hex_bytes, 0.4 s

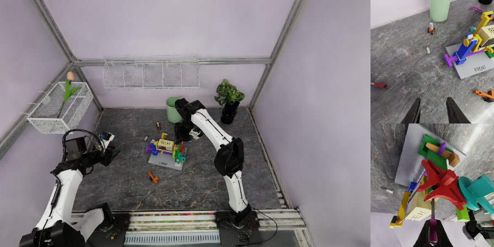R -41 697 450, -40 91 -12, 28 0 -96, 11. L -348 695 397, 40 62 68, 86 1 -52, 31. Camera 878, 0 77 63, 100 0 0

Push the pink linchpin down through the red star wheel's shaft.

8027F1834800800800FFF800800800800800800A4C
